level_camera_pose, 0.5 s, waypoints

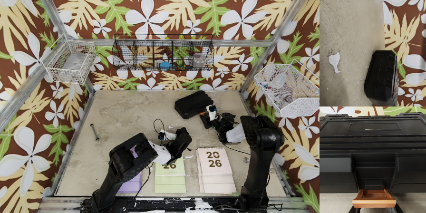R 285 767 542, -46 33 83, 88 1 48, 35. L 140 731 413, 33 36 87, 12 -93 34, 12. Camera 795, 0 78 63, 100 0 0
R571692385454533583588501548035 L535683353533536587512407534012

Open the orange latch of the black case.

R553692374468535588594501534000 L534690358533536587512407534012
